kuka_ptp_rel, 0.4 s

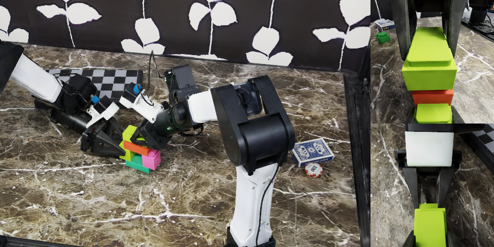R joints 32 92 52 -9 -32 -32, 294 -22 98, 20 73 -65, 96 -27 0, 31. L joints -21 125 69 -21 74 77, 303 19 44, -28 -93 -25, -96 29 1, 31. Camera -565 -276 937, 73 12 -67, 16 -99 0

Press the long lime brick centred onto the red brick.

R: PTP_REL {A1 -0.02, A2 0.60, A3 -0.30, A4 -0.26, A5 -0.25, A6 -0.04}
R: GRIP(0.0)
L: GRIP(0.0)
